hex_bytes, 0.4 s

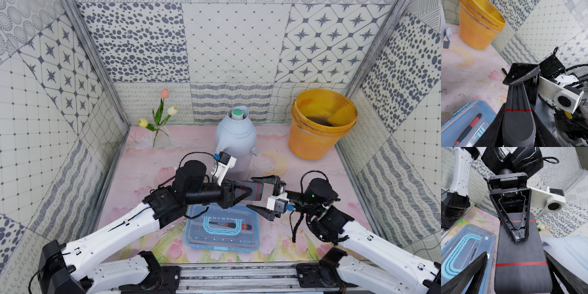R 103 610 317, -97 2 23, 17 -63 76, 76. L 76 588 314, 93 29 22, 36 -66 -66, 26. Camera 885, 0 77 63, 100 0 0

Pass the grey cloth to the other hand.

8347F884F81080D7F8226800800800800800800DB7
